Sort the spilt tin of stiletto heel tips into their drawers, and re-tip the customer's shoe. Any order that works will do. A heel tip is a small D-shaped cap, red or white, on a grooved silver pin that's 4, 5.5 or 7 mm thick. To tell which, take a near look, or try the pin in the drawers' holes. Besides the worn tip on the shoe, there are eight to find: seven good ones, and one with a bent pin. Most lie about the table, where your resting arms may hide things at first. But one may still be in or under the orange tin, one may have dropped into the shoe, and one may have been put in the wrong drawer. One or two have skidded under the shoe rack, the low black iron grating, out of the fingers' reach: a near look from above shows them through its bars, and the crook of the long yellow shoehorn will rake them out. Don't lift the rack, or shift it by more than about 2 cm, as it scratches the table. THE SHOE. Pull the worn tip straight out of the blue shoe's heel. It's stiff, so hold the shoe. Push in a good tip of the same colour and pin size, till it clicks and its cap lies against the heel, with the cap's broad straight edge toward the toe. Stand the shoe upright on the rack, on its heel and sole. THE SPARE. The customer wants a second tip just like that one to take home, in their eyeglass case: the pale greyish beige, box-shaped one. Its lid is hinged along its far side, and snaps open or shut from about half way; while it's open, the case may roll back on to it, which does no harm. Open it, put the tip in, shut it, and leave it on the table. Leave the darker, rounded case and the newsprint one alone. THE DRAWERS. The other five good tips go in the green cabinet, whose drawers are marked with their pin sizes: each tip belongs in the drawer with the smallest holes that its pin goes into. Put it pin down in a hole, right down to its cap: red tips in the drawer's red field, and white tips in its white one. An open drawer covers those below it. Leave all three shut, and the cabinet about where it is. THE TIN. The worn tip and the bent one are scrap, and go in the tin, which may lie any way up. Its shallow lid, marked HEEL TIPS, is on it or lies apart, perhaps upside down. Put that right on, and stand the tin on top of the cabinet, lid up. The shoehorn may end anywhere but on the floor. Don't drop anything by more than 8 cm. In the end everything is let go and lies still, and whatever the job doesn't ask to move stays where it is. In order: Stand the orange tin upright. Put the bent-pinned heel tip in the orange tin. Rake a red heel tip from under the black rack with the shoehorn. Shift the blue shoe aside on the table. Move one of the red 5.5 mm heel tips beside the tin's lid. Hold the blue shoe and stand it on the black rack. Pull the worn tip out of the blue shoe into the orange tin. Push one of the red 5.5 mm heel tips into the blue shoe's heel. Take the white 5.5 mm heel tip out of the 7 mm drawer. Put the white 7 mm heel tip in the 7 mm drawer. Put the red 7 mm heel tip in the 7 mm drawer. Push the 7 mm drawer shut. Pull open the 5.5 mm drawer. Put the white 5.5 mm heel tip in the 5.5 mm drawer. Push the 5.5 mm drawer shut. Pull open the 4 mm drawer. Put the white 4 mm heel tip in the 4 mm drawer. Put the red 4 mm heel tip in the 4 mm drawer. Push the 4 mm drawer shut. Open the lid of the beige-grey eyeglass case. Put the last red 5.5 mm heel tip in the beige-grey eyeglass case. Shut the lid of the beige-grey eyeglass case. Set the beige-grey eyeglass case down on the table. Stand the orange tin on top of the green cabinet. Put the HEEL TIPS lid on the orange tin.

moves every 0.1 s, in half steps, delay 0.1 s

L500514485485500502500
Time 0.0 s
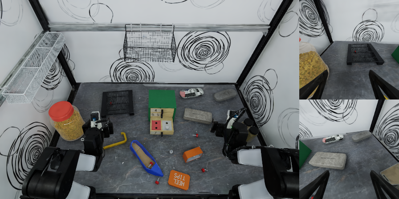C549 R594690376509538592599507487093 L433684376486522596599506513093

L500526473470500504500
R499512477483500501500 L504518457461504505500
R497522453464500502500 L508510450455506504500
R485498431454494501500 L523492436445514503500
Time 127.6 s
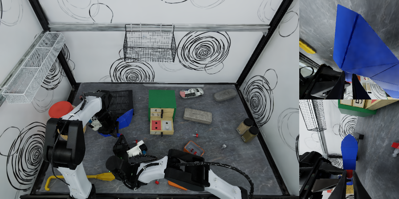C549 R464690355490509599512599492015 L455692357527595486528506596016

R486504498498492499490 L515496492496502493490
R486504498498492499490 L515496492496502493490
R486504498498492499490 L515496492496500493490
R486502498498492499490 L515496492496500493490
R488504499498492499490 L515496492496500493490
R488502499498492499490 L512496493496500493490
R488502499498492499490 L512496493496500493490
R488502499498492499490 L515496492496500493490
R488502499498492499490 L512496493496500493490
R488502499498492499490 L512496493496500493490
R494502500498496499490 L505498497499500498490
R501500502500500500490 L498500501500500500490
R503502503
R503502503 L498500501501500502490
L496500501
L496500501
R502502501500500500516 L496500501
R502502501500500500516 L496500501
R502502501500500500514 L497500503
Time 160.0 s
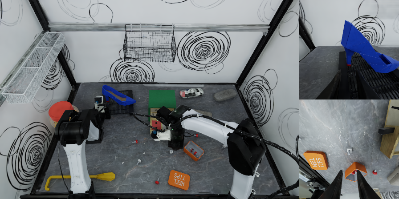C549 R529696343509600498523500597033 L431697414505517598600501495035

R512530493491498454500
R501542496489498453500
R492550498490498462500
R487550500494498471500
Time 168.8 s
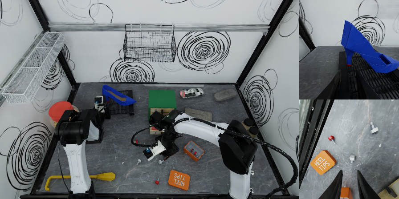C549 R513698331490597480449513585033 L431697414505517598600501495035

R500482515549498467500
R493494502533496479500
R496498505520498487500
R499496510514500494500
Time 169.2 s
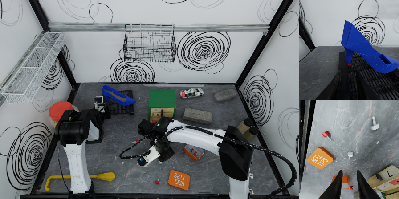C549 R511696330505600500447503585033 L431697414505517598600501495035

R502496513510500495500
R501498511509500496500
R501498511507500496500
R500498508507500498500
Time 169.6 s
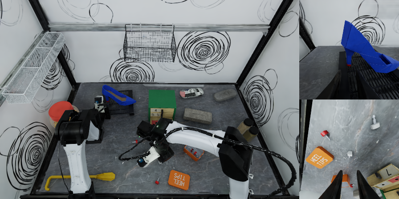C549 R511696331507600502447502585033 L431697414505517598600501495035

R498498506
R496498505
R495498503
R495498503
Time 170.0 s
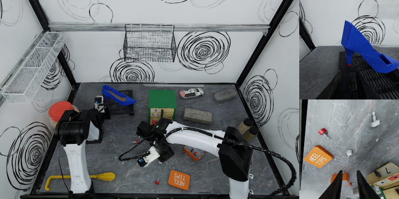C549 R512696332508600505447501585033 L431697414505517598600501495035

hold
hold
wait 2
R484518497503496503500
R469536493507494506500
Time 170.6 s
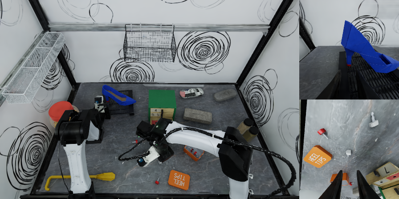C549 R511696332508600505447500585033 L431697414505517598600501495035

R471554492505494504500
R486568492
R503566497
R508558500499502498500
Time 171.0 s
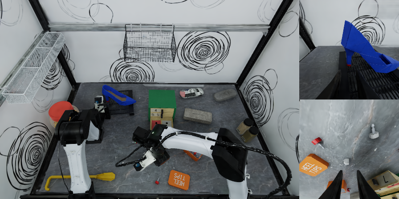C549 R507703330506600507444498583033 L431697414505517598600501495035

R508546500
R509540498
R514534496499500496500
R516528494497500495500
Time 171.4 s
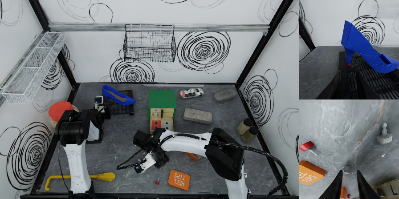C549 R507709330506600507444498583033 L431697414505517598600501495035

R514522496
R514516494
R514512496
R516512496
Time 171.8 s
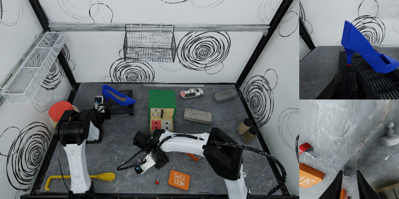C549 R507711330507600507444498583033 L431697414505517598600501495035

R516512494
R516512494
R514508496
R506504500
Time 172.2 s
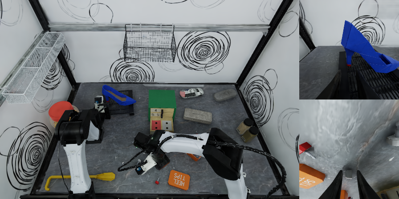C549 R508712329508599506444499583033 L431697414505517598600501495035

hold
hold
hold
R502500501501500498467
R502500501500500500467
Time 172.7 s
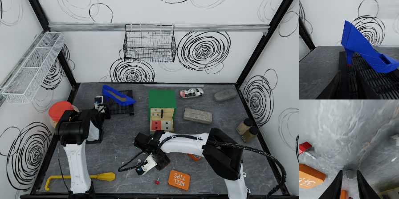C549 R509712329508599506444500583024 L431697414505517598600501495035

R500500500500500500486
R501500498500500500486
R501498498500500500486
R508474500501506496490
R516450503502510494490
R509422526517532505490
R496398551534550518490
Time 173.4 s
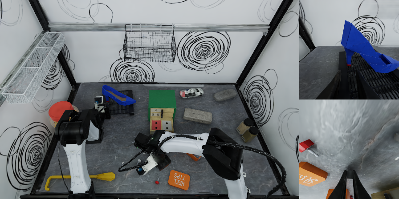C549 R510711329511599505446502584015 L431697414505517598600501495035

R488386578551572538490
R487386594563588550490
R492400598565594557490
R500418594560594559490
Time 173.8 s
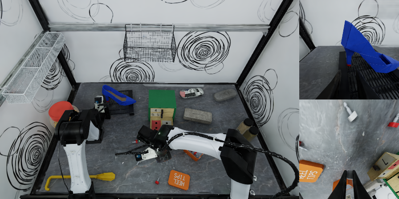C549 R510698338503597525476477594015 L431697414505517598600501495035

R502428592557594563490
R501428594557592569490
R497422595558592578490
R500418594559590582490
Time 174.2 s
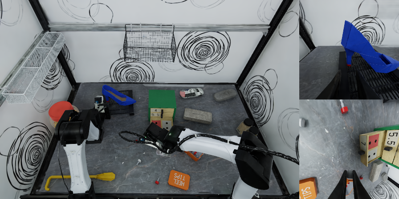C549 R514693348498588547523455586015 L431697414505517598600501495035

R500418594560588586490
R500418592559586590490
R501422588557580590490
R502424584555574589490
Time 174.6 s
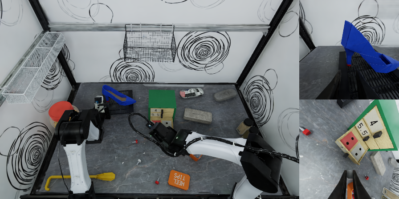C549 R516690358496574567567452556015 L431697414505517598600501495035

R505428576554568587490
R506432573550562584490
R504442566548554577490
R505452562544550571490
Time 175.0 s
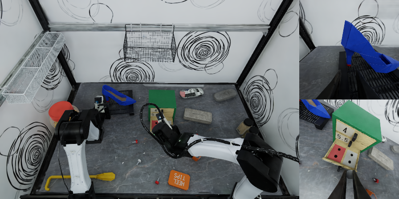C549 R519686367498557582594474521015 L431697414505517598600501495035

R503470553538542561490
R505480547534536556490
R504492537527528541490
R502502530524520532490
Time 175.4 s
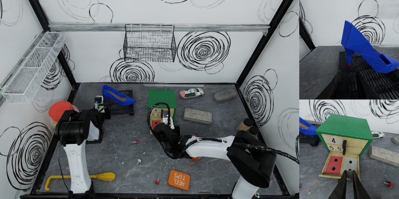C549 R520689372501549587599490504015 L431697414505517598600501495035

R501508523519514522490
R503512518514510515490
R506504516511508512490
R504500514510508509490
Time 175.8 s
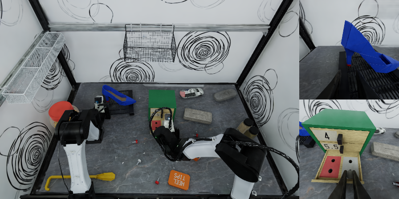C549 R521696373503547588600494500015 L431697414505517598600501495035

R502488513512508510490
R500482513512506510490
R500480513512506510490
R500480513510506509490
